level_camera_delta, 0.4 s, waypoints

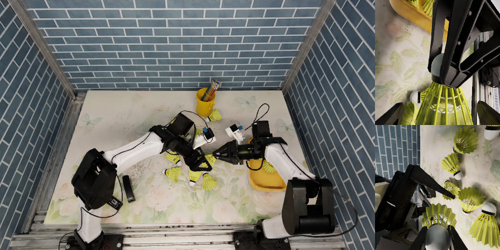R 121 767 392, -90 43 10, 44 90 9, 25. L 75 790 376, 74 65 -17, 22 -47 -85, 87. Camera 926, 1 82 57, 100 -1 0

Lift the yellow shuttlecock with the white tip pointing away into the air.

R564496496508507473493 L439480503514511508493
